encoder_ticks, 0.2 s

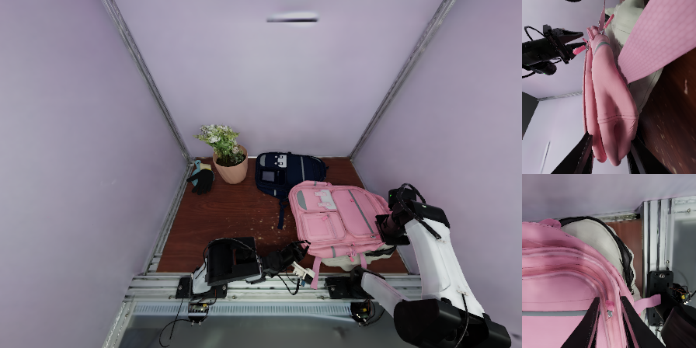R joints -21 62 60 -78 17 71, 154 -416 168, 3 -32 -95, -100 7 -5, 25. L joints -79 118 31 84 -19 100, 143 -121 102, 51 -86 -5, 13 13 -98, 32. Camera -51 61 790, 64 1 -77, 0 -100 -1
1808,2756,2727,1159,2240,2856,25,1154,3391,2398,3009,1834,3185,32

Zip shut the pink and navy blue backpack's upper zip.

1649,2896,2840,1048,2024,2671,26,1156,3394,2401,2946,1847,3186,0
